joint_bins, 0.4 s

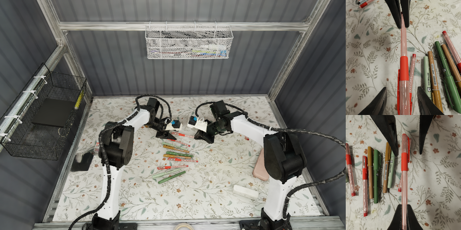R joints 20 112 80 -33 -31 -47, 389 -62 84, 15 62 -77, 97 -25 -1, 8. L joints -17 131 101 -46 48 86, 423 43 61, -6 -75 -66, -94 26 -20, 46. Camera -134 61 877, 64 -1 -77, -2 -100 -1

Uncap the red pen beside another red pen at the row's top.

128 128 128 128 128 128 11 128 128 129 127 128 129 124
